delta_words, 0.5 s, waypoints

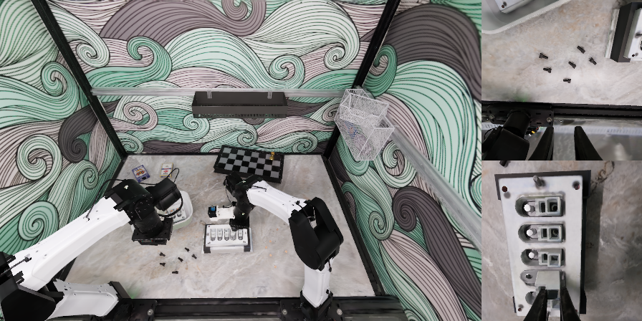R -16 762 381, -25 96 -9, -1 9 100, 13. L -243 654 278, -1 100 0, 100 1 4, 20. Camera 854, 1 72 69, 100 -1 0

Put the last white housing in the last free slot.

R right 5 down 2 away 5 tipaway 0 close 13 L right 0 close 1
